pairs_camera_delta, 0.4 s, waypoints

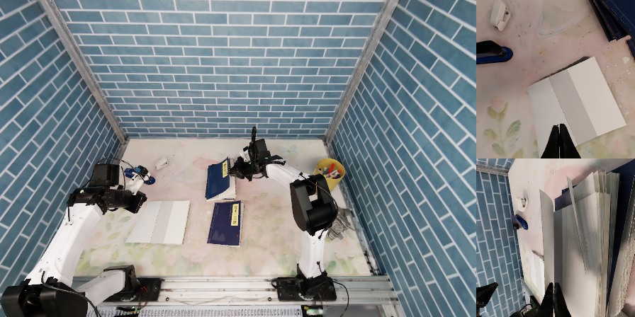R -36 61 942, -78 21 59, 60 55 59, 3. L -348 149 800, 21 18 96, 91 33 -26, 0. Camera 887, 1 -64 -77

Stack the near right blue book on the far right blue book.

R: position x=+4 y=-14 z=+13 rotation rx=+4.1 ry=+2.7 rz=+1.7 grip=-3 | L: position x=+0 y=+0 z=+0 rotation rx=-0.1 ry=+0.1 rz=+0.0
